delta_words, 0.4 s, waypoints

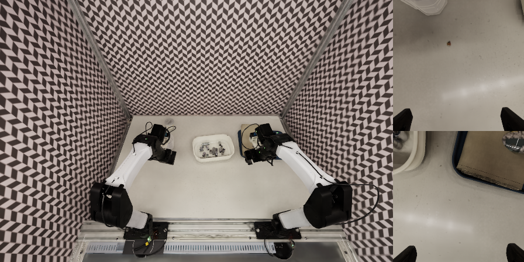R 293 744 412, -5 97 24, 98 0 22, 89. L -181 742 413, 6 97 24, 98 0 -22, 89. Camera 882, -1 78 63, 100 2 0

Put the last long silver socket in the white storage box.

R right 0 tipaway 0 open 1 L left 3 down 3 near 1 tipnear 1 ccw 1 tipleft 1 open 1
